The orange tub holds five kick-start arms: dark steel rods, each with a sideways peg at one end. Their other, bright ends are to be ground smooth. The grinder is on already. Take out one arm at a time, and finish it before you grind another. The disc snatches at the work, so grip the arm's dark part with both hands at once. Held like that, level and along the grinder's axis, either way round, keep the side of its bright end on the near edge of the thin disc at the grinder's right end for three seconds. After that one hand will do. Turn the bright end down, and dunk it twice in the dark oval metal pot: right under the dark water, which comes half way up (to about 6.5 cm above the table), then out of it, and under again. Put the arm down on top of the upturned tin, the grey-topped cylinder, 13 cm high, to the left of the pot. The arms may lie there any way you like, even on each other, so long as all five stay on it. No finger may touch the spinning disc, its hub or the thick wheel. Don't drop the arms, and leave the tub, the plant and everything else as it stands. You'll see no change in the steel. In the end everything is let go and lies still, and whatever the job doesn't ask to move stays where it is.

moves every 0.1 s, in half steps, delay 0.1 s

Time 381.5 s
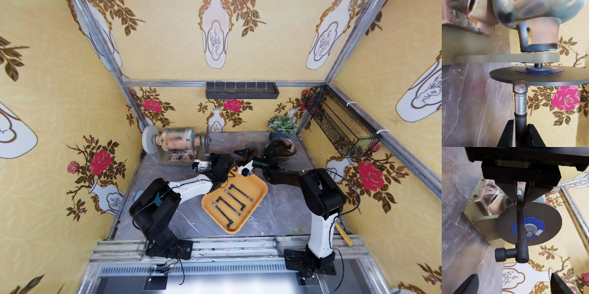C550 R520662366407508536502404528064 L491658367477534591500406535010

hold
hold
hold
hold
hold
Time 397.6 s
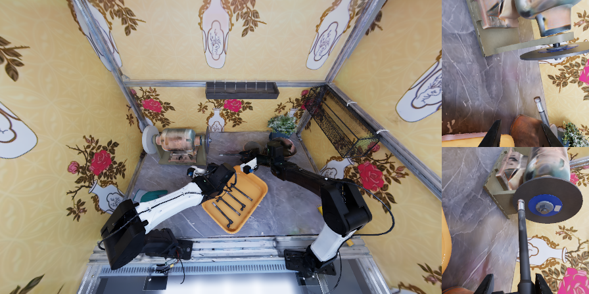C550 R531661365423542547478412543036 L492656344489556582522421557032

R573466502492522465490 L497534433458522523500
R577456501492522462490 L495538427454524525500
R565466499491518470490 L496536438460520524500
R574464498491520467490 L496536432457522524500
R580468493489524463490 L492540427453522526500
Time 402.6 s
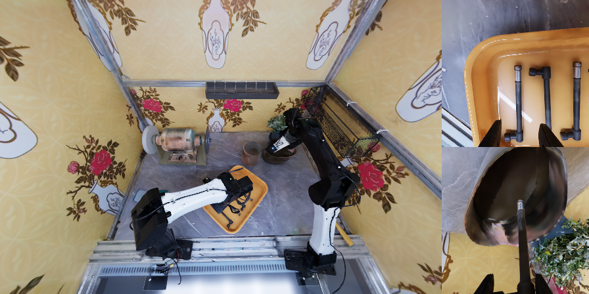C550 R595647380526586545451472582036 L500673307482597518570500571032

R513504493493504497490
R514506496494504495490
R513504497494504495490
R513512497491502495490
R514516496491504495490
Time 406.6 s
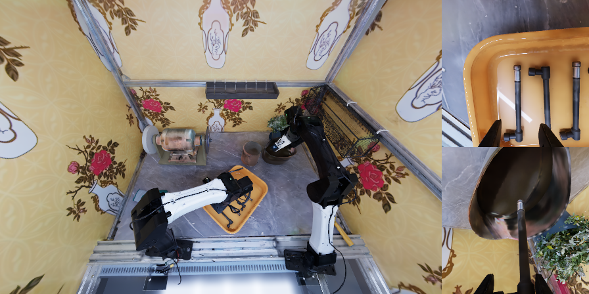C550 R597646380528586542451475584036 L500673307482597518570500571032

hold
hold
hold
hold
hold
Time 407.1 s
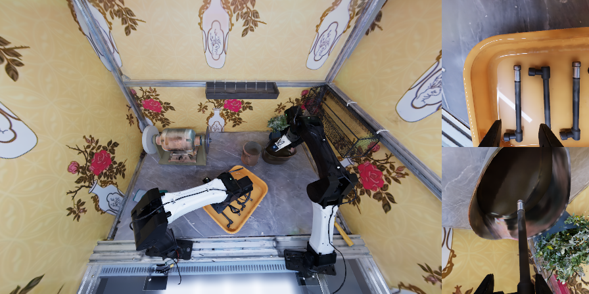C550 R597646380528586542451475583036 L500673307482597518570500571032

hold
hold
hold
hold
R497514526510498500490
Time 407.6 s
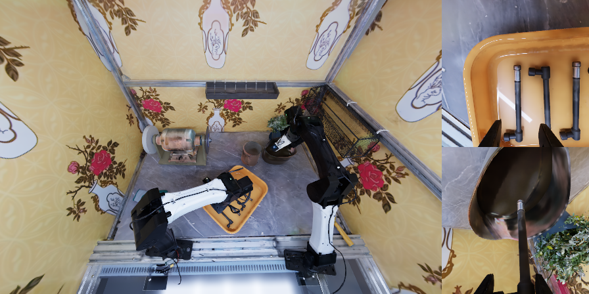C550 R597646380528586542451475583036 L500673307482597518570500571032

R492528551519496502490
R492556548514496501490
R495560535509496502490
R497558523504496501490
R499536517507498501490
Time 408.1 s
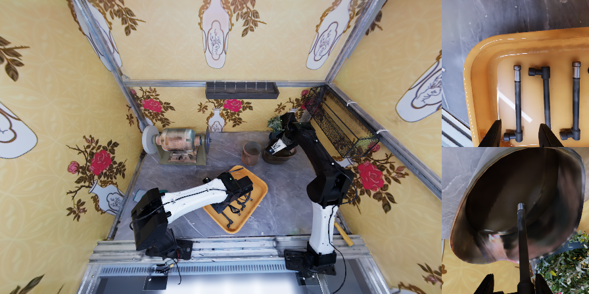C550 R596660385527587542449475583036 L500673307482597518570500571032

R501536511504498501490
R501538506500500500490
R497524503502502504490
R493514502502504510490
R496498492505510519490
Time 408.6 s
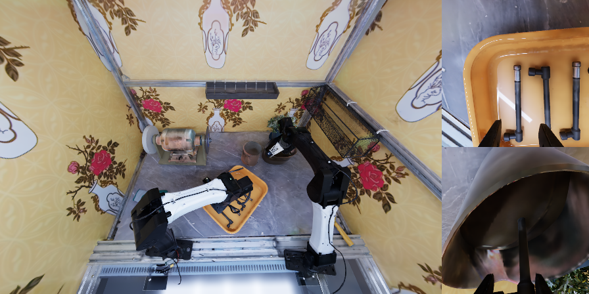C550 R595666386526587542449475582036 L500673307482597518570500571032

R501484486507516529490
R510462475511524537490
R515434469517530542490
R515410463523534547490
R509400461525534549490
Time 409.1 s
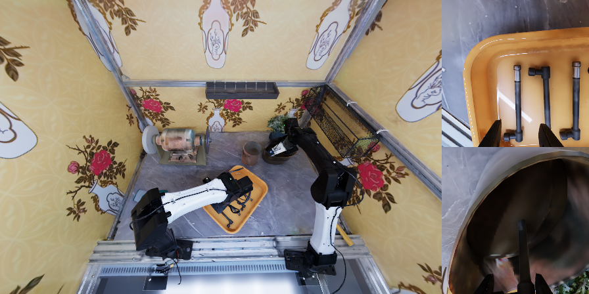C550 R599664382515590542466465587036 L500673307482597518570500571032

R504408460524534550490
R500422462522534552490
R497434459518532554490
R497434462520532555490
R494428469524534553490
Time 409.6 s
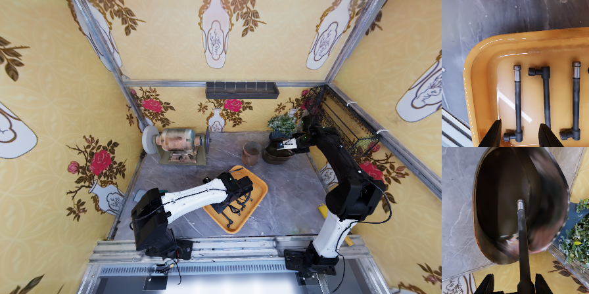C550 R603652375501587549497451587036 L500673307482597518570500571032

R493424474528534551490
R483426483531534551490
R476432491531534551490
R462446503531534554490
R450456511531534554490
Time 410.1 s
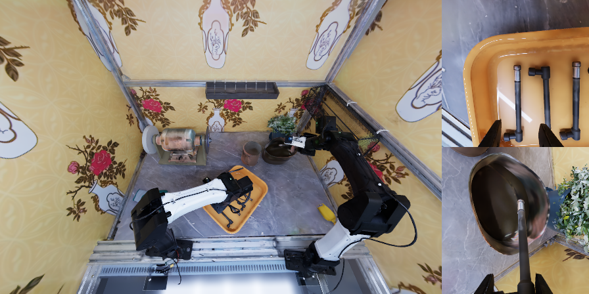C550 R603644370491580559529445578036 L500673307482597518570500571032

R439464515531534554490
R432462520533532555490
R421456524536532555490
R420450525538532554490
R422448529540532556490
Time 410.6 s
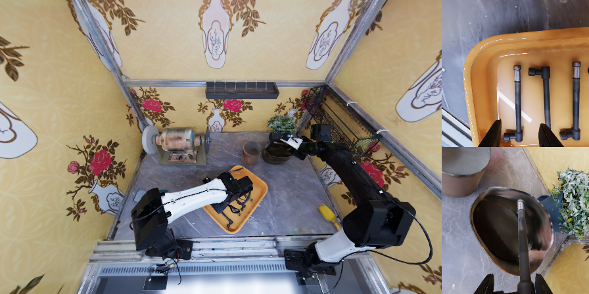C550 R592648370485572568559452565036 L500673307482597518570500571032

R425450532541534554490
R429454537541536554490
R429460537540538556490
R429462540541538557490
R429462540541538557490
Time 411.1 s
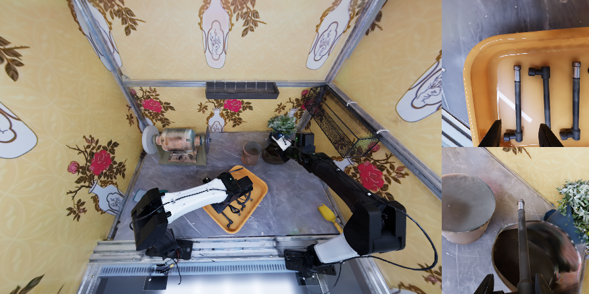C550 R577652373481560578581465546036 L500673307482597518570500571032

R429468540538536554490
R427480539535534552490
R435490535529528544490
R445494530525526539490
R455486527523522535490
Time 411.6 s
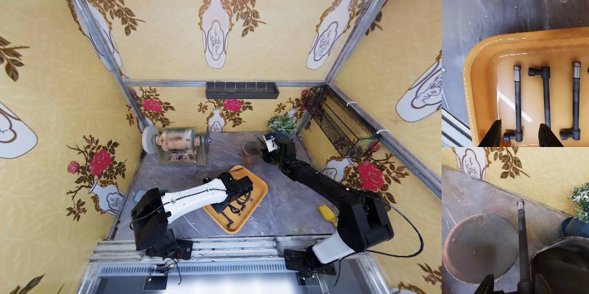C550 R562657377482548586594482530036 L500673307482597518570500571032

R461478525524520530490
R465476521523516526490
R471478517521514525490
R481474513518510519490
R484472513519510518490
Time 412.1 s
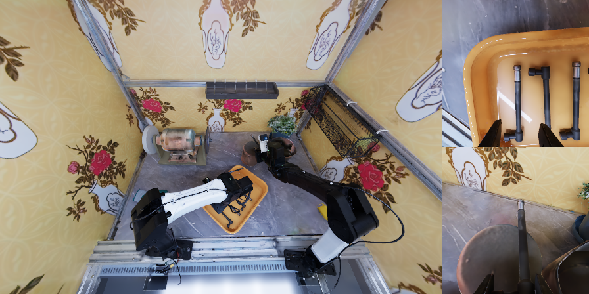C550 R555660380484544589597491523036 L500673307482597518570500571032

R486472511519510515490
R480474512519508515490
R477476510516506515490
R477476510516506515490
R480472512517506517490
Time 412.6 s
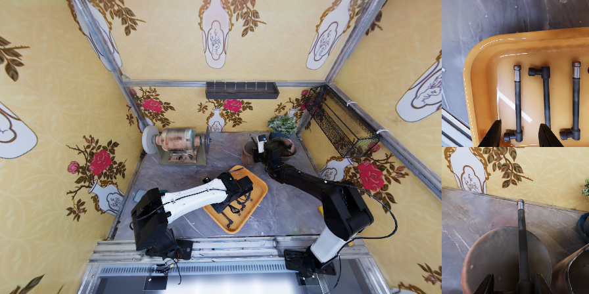C550 R553662381485542589598494519036 L500673307482597518570500571032

R483466512519506515490
R488462511518506512490
R492458509517504511490
R492458509517504511490
R492458509517504511490
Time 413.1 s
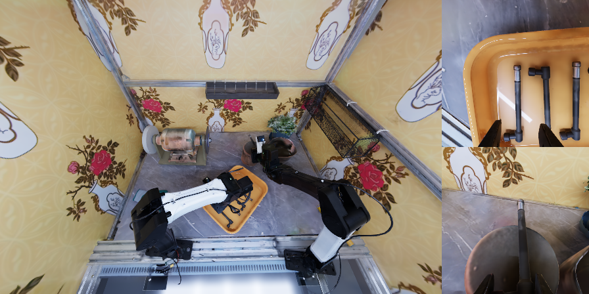C550 R552663381485542590598495518036 L500673307482597518570500571032

R492458509518504509490
R491460508516502508490
R492466507515500507490
R496476505509500505490
R499484502506500502490
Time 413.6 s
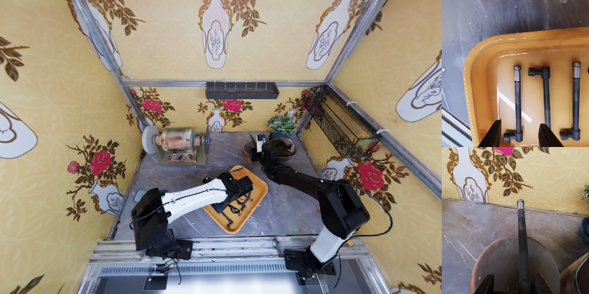C550 R550659382485535592599498517036 L500673307482597518570500571032

R501492498
R501496498
hold
hold
hold
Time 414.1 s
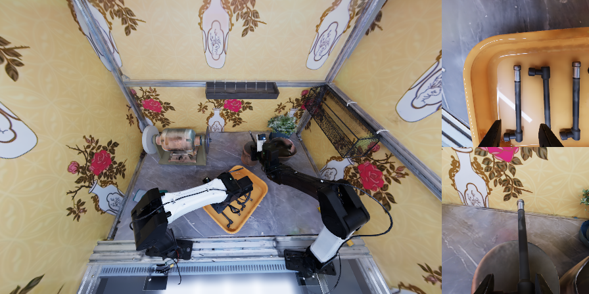C550 R550658383485534593599498516036 L500673307482597518570500571032

hold
hold
hold
hold
hold
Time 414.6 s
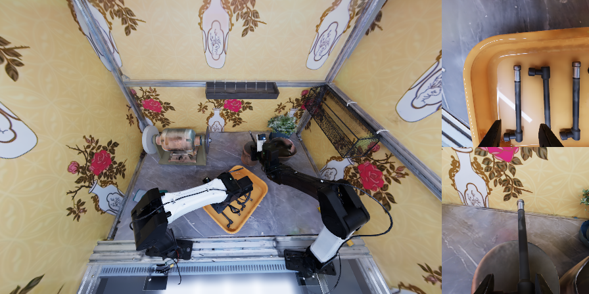C550 R550658383485534593599498516036 L500673307482597518570500571032

hold
hold
hold
hold
hold
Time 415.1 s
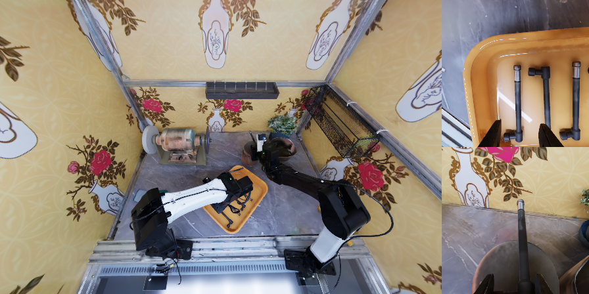C550 R551657382485534593599498516036 L500673307482597518570500571032

hold
hold
hold
hold
hold
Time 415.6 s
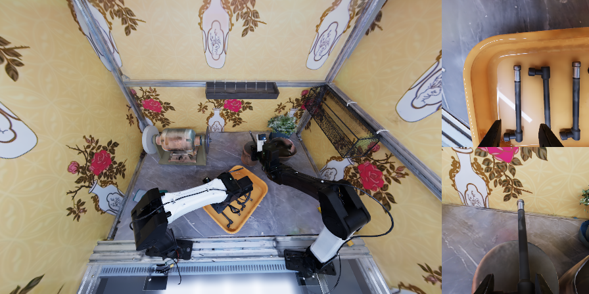C550 R551657382485534593599498516036 L500673307482597518570500571032

hold
hold
hold
hold
hold
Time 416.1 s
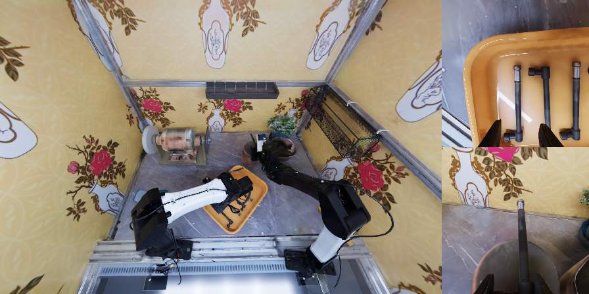C550 R550658382485534593599498517036 L500673307482597518570500571032

hold
hold
hold
hold
hold
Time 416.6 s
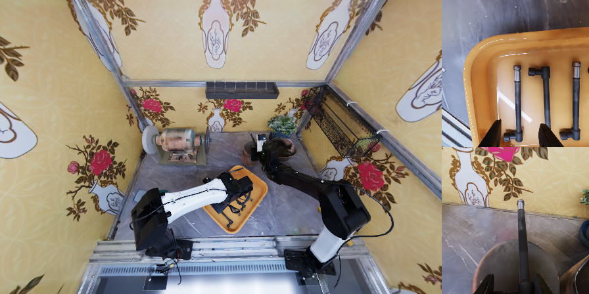C550 R550658382485534593599498517036 L500673307482597518570500571032

hold
hold
hold
hold
hold
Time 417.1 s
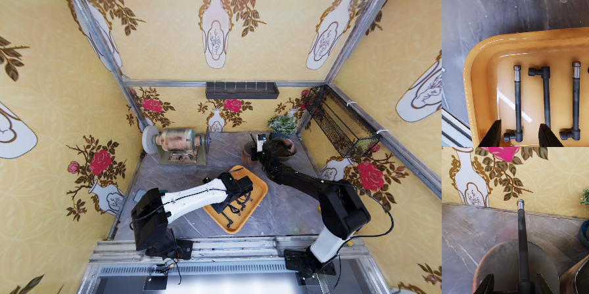C550 R550658382485534593599498517036 L500673307482597518570500571032

hold
R496502505502500504490 L512518507505502494500
R494504511502500507490 L524534515507502488500
R493516518502500507490 L516562513506500489500
R492528522502500507490 L505576509502500494500
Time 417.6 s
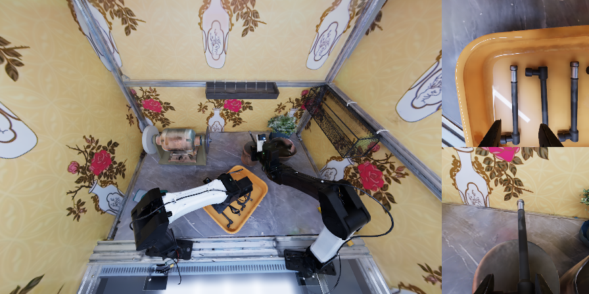C550 R550657382484534593598498517036 L501677307485597520570496571032

R491536524501500508490 L499574507
R491542521499500507490 L501568506501500498500
R495534516 L502556507
R496526515 L502548507501500498500
R498524512 L501542506
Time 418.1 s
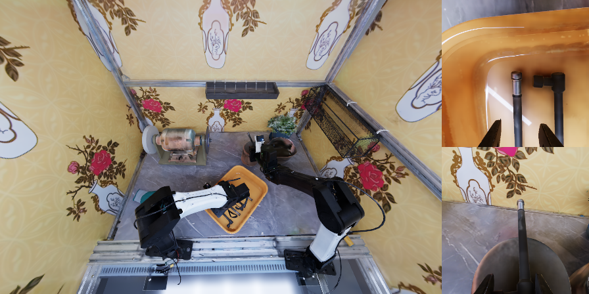C550 R549661384483534593598500518036 L500689307484597519570498571032

R501528511 L501534506
R500530510 L499528504
R501532508 L497524503500500500500
R501532508 L495524503
R501532508 L493526502
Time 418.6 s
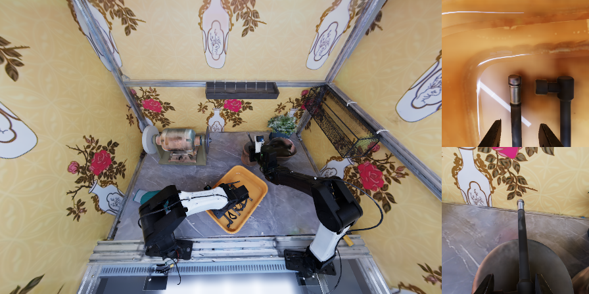C550 R549662384482533593598500519036 L500694307484597519570497571032

R501534508496502502490 L492526501497500503500
R501532508 L492524501
R501528508 L493518502
R501528508 L493512502
R501528508 L494508501
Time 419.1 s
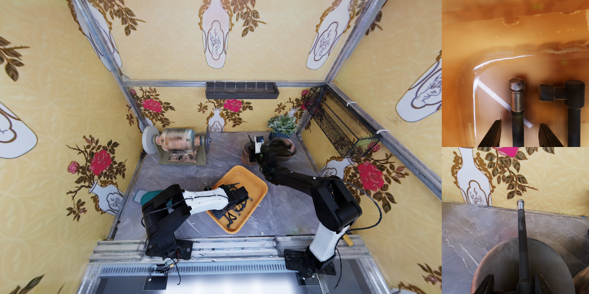C550 R549663384483533593598500519036 L500696307483597519570498571032

R502524507 L494508501
R503510505 L494508501
R502494504 L494508501
R500492503 L496506499
R499494502
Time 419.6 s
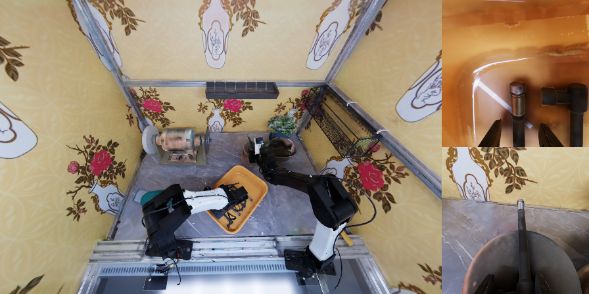C550 R549667385483535592598501517036 L499697307483597518570499571032

R499496502
R499496502
hold
hold
hold
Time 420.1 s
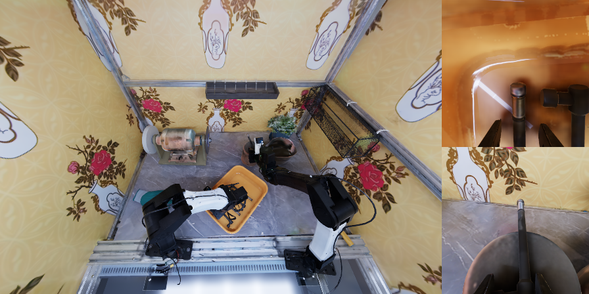C550 R549667385483534592598501518036 L499697307483597518570499571032

hold
hold
hold
hold
hold
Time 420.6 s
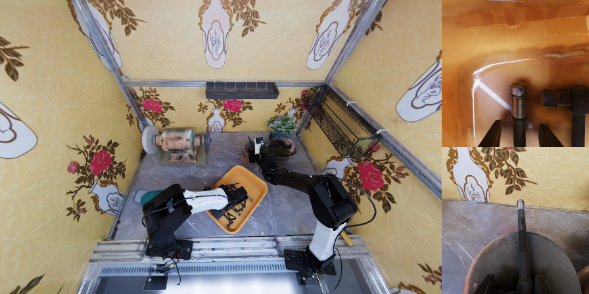C550 R549667385483534592598501518036 L499697307483597518570499571032

hold
hold
hold
hold
hold
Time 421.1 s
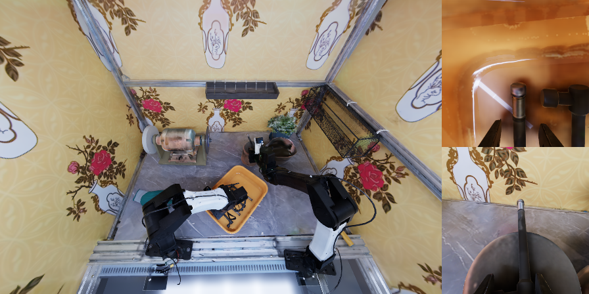C550 R549667385483534592598501518036 L499697307483597518570499571032

hold
hold
hold
hold
hold
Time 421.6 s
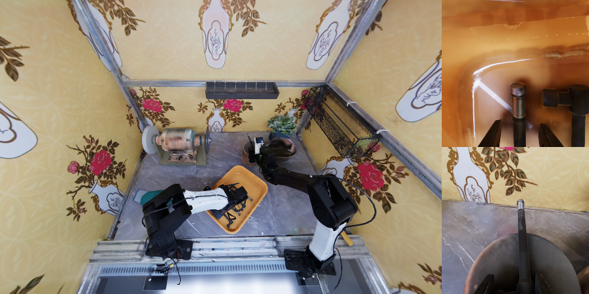C550 R549666385483534592598501518036 L499697307483597518570499571032

hold
hold
hold
hold
hold
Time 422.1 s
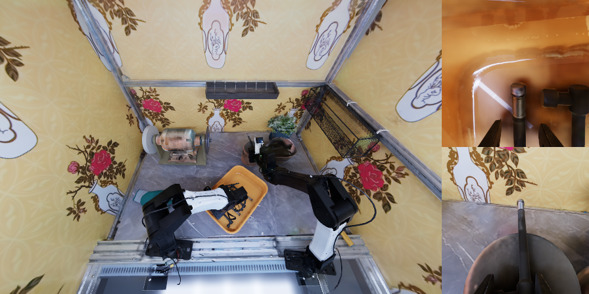C550 R549666385483534592598501518036 L499697307483597518570499571032

hold
hold
hold
hold
hold
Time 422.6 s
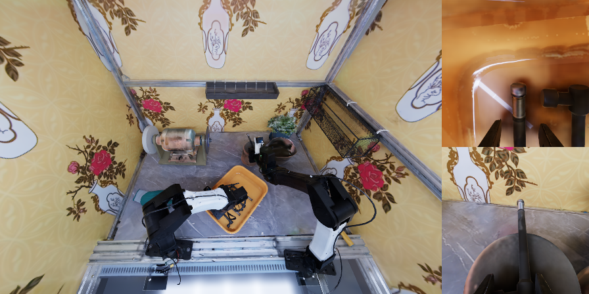C550 R549666385483534592598501518036 L499697307483597518570499571032

hold
hold
hold
hold
hold
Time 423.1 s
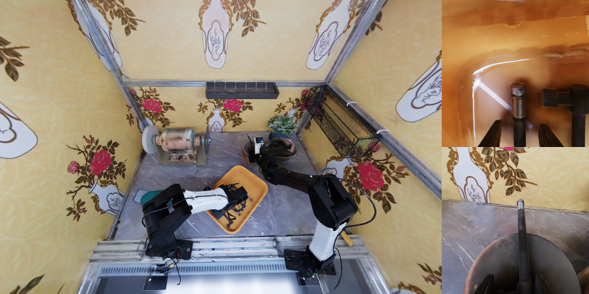C550 R549666385483534592598501518036 L499697307483597518570499571032

hold
hold
hold
hold
hold
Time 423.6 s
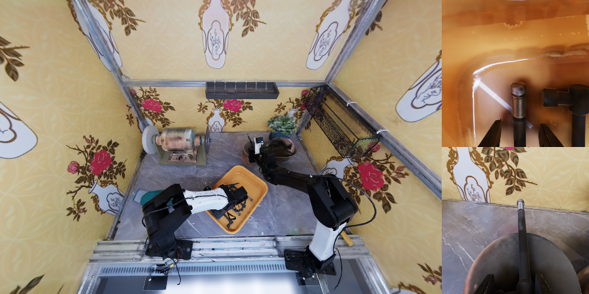C550 R549666385483534592598501518036 L499697307483597518570499571032

hold
hold
hold
hold
hold
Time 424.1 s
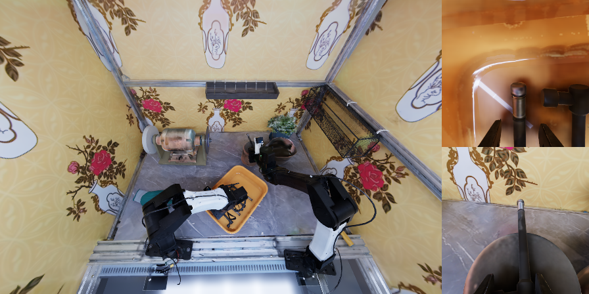C550 R549666385483534592598501518036 L499697307483597518570499571032

hold
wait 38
R498500499500500500514 L499500502500500500468
R500500500500500500510 L500500500500500500468
R500500500500500500508 L500500500500500500488
R500506497 L499500502500498500491
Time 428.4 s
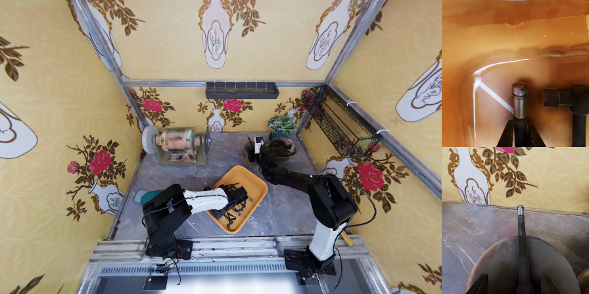C550 R549665386483532593598502518045 L499697307483597518570499571010

R502514494 L499500502501500498491
R502514494 L499500502500500500491
R502514494
R503512493494500498500 L485484493498500506491
R503510490491500495500 L471470484494500513491
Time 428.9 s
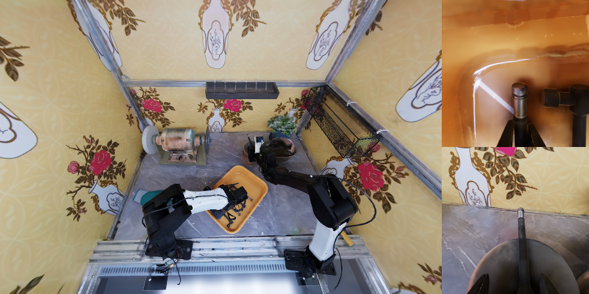C550 R549665386483532593598502518045 L499697307483597518570499571010

R497478487499496494500 L474436487496500512491
R494440485509492495500 L485404496498498506491
R488426480520484491500 L507384513507498495491
R483432473524478486500 L520382526516496487491
R483464473520478485500 L515408523514496489491
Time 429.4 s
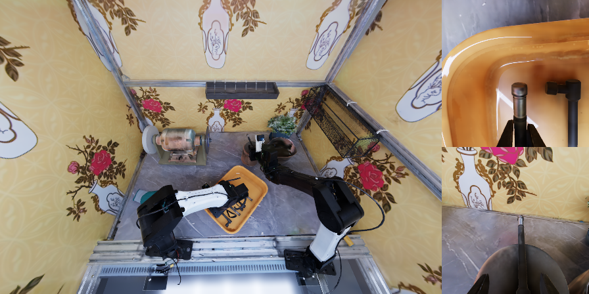C550 R549656384480528594598497521045 L498685307481597517570501572010

R479488472519474480507 L506426533522492489491
R471494472525468476507 L501432547527488489491
R470490468529464474507 L499432561537482483491
R467480468534460474500 L502426571542480480491
R465472467537460473506 L505426576547478477491
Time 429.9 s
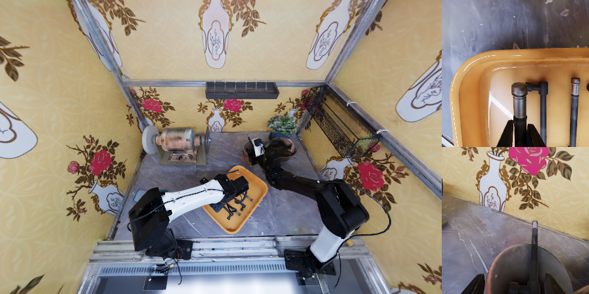C550 R544659378467523592591481538054 L497676312484595526565491576010

R465470467538458472500 L510428580549478475491
R468472466538460472500 L513430583550478473491
R471476466538460472500 L513430585550478473491
R469480465537458473500 L512432587551478472491
R471484463535458472500 L508436589553478473491
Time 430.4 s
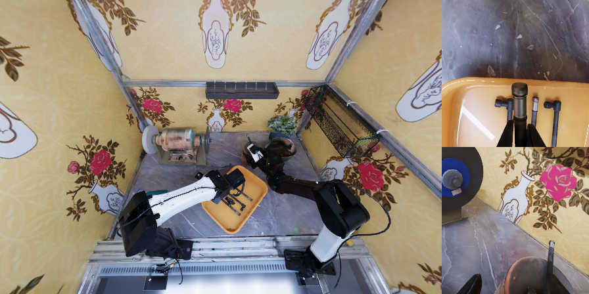C550 R539657373448513585575459552058 L496669324488589543553469579010

R471488463535458472500 L503440588553478473491
R471494463535458472500 L502442589553476473491
R468504466534460471500 L502440589553476473491
R467516471532460470500 L504436591554476472491
R467532474531460468500 L504432591557476471491
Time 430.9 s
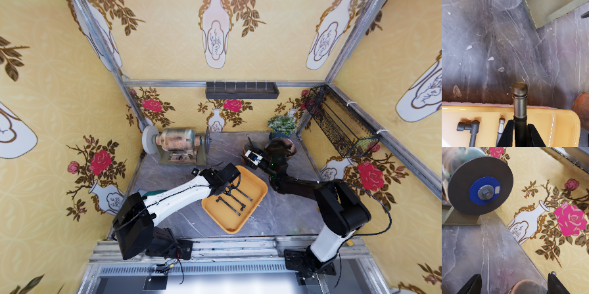C550 R534653368431505572553437556058 L494666336490580559541449576010

R468544479528460469500 L504428591558474470491
R467542484528460469500 L504424593558474470491
R466532485530460470500 L504420593559474468491
R466530485530460470500 L504424593559474468491
R467538486527460470500 L501432591558474470491
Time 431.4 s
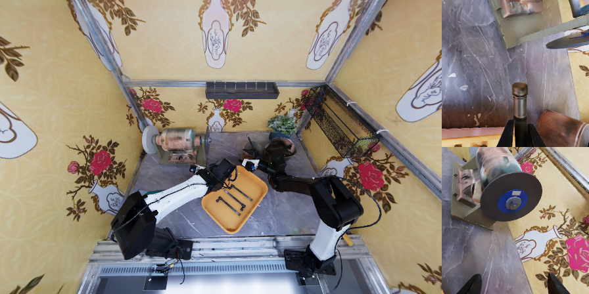C550 R528657365417506555528419551058 L492662348489566575525429566010

R471542492521464474500 L499448587553474473491
R477540497516470477500 L498460578546476478491
R484534497511478483500 L501462562539482483491
R485532496506484487500 L503458554538484482491
R484532497500488490500 L504450552538486482491
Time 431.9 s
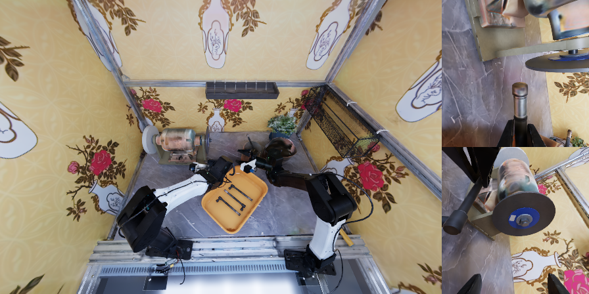C550 R524658365410509543511410541058 L490663358485555582514419557010

R483532499498490490500 L502450551537486483491
R484532500496492492500 L502452548535486485491
R486532499496492492500 L503454544533486485491
R481532498495494493500 L501456540530488486491
R478530495494494495500 L501460537529488487491
